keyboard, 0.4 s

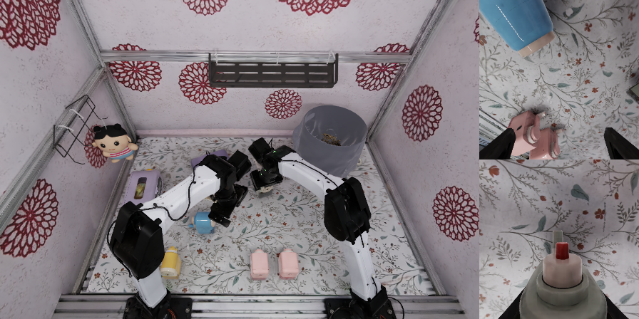R 91 796 552, -9 95 30, 94 -2 33, 57. L -25 733 393, 14 99 3, 47 -9 88, 88. Camera 879, 0 76 65, 100 0 0

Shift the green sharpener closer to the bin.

R> a9 r1 s22 q16 x10
